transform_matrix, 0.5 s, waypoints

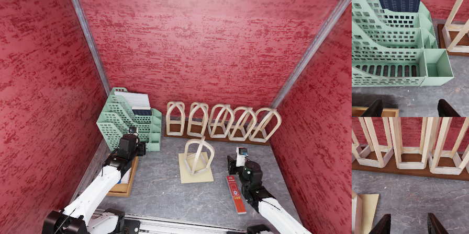R 342 -247 152, 92 11 -38, 12 -99 2, 40. L 356 279 179, 81 3 -59, 7 -100 5, 61. Camera -78 53 872, 69 4 -72, 9 -100 3
right matrix: 0.375 0.124 0.919 0.342 0.063 -0.992 0.108 -0.247 0.925 0.017 -0.380 0.152; gripper: 0.040
left matrix: 0.583 0.075 0.809 0.356 0.084 -0.996 0.032 0.279 0.808 0.049 -0.587 0.179; gripper: 0.061

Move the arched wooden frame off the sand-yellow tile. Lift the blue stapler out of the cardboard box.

right matrix: 0.501 0.475 0.723 0.293 0.274 -0.880 0.389 -0.145 0.821 0.003 -0.571 0.204; gripper: 0.039
left matrix: 0.875 0.116 0.470 0.287 0.110 -0.993 0.041 0.351 0.471 0.015 -0.882 0.143; gripper: 0.060
